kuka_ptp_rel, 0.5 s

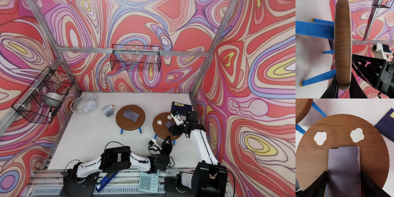R joints -3 75 55 -41 -23 -28, 315 -258 152, 46 37 -81, 53 -84 -9, 67. L joints -81 141 86 55 -66 -89, 243 -223 126, 97 -26 -1, 1 -2 100, 20. Camera -117 -80 915, 67 2 -74, 7 -100 4

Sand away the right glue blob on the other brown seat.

R: PTP_REL {A1 -1.84, A2 -0.80, A3 5.04, A4 -5.62, A5 -0.17, A6 -2.83}
R: GRIP(57.0)
L: PTP_REL {A1 0.00, A2 0.00, A3 0.05, A4 -0.06, A5 0.08, A6 0.15}
L: GRIP(10.5)
